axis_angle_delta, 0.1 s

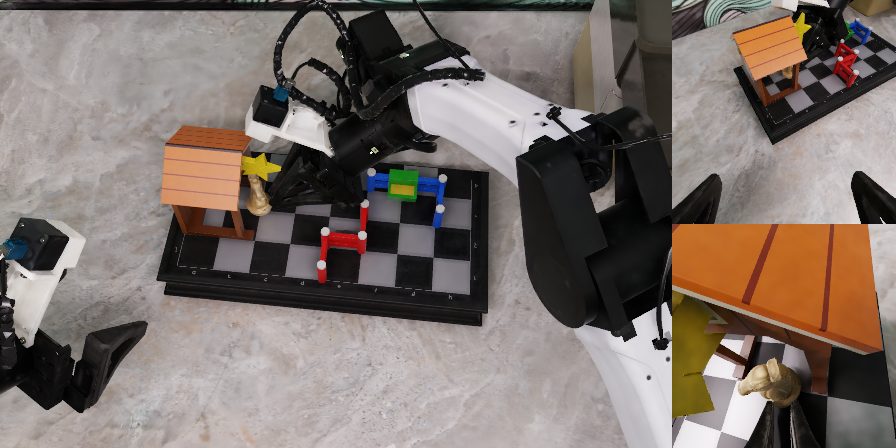R 399 62 58, -23 78 -59, 96 9 -25, 11. L 227 213 147, 68 -47 -56, -57 -82 -1, 92. Camera -24 -11 731, 50 1 -87, 1 -100 -1

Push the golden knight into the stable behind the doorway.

right position: -0.5 0.5 0.3; rotation: 0.63 -0.77 0.04 1.3; gripper: 1.1
left position: 0.0 0.0 0.0; gripper: 9.2
